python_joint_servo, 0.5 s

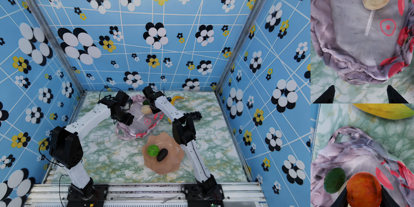R joints 31 143 134 -60 18 96, 510 -57 78, 45 -9 -89, -84 -39 -38, 43. L joints -25 102 88 -57 -1 0, 366 134 141, 27 -11 -95, -42 -91 -1, 80. Camera -116 -48 888, 64 0 -77, 0 -100 0
right.servo_j([0.547, 2.493, 2.331, -1.045, 0.310, 1.672])
right.gripper.move(0.043)
left.servo_j([-0.444, 1.785, 1.531, -0.997, -0.020, -0.007])
left.gripper.move(0.080)

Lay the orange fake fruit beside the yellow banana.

right.servo_j([0.576, 2.395, 2.302, -1.114, 0.336, 1.717])
right.gripper.move(0.000)
left.servo_j([-0.408, 1.812, 1.578, -1.021, -0.006, -0.003])
